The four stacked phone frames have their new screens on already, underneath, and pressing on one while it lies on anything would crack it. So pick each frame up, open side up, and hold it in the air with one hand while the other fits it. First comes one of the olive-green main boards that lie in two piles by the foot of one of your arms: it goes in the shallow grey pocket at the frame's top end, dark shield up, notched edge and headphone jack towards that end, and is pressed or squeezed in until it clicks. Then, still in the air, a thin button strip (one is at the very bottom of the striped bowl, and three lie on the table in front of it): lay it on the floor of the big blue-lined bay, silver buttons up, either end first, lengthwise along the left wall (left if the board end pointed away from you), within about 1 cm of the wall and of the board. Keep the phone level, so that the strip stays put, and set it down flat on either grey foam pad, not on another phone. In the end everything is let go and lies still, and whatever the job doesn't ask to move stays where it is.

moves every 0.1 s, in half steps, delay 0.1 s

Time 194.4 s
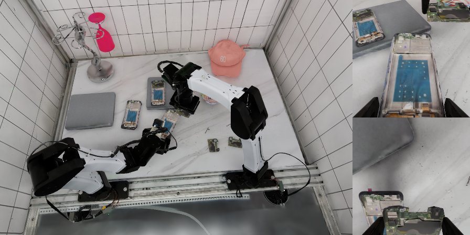C562 R506697363498600503590503457063 L485708343536552578591501458073

R487510493491498497490 L518490498
R486514495491498497490 L524488498501500496490
R484516496493498499490 L521488498
R484514499494498500490 L518490498501500496490
R483512501 L517490497
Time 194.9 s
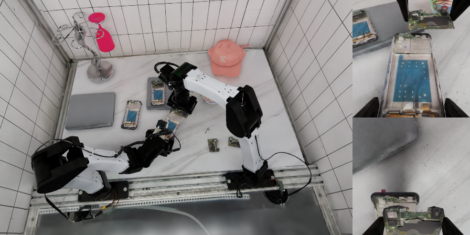C562 R505700363500600501591500457063 L488708341537551577590501457073

R482512502 L517492497501500499490
R482508502 L513490501
R483506501 L507490504
R484502502 L502492504
R487500502 L500492503
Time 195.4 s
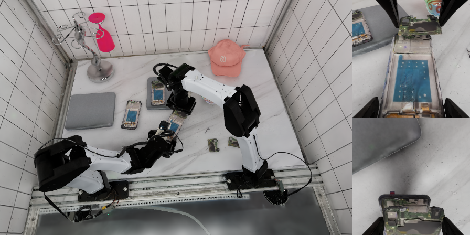C562 R504701363501600501591500458063 L490708341538551577590501456073

R487500502 L502492504
R489502500 L502492504
R490502499 L502492504
R494502495 L500494503
R497500494 L500496500
